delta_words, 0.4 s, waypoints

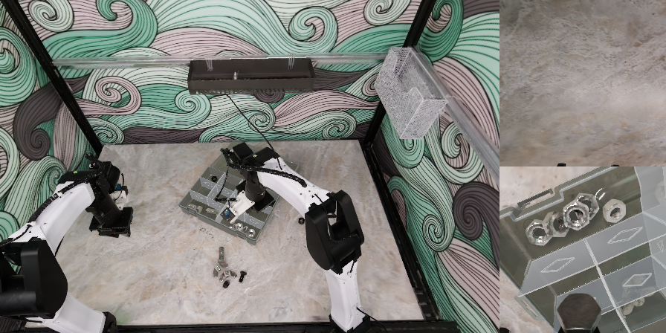R -3 770 491, -8 99 14, -65 -16 75, 13. L -385 764 395, 0 100 -2, 100 0 6, 31. Camera 881, -1 76 65, 100 2 0

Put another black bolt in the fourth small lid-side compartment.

R right 40 down 11 away 79 tipaway 3 ccw 2 close 13 L right 0 tipaway 0 close 1
